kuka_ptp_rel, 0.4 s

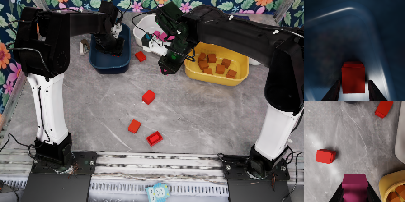R joints 42 108 90 -55 -5 -20, 309 -18 120, 15 24 -96, 88 -47 1, 31. L joints -13 122 86 -33 0 -1, 466 195 22, 33 -7 -94, -23 -97 0, 46. Camera -133 20 693, 48 2 -88, 3 -100 0

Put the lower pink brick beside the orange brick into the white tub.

R: PTP_REL {A1 -4.89, A2 5.67, A3 6.98, A4 0.27, A5 -2.73, A6 -5.21}
R: GRIP(19.0)
L: GRIP(47.3)
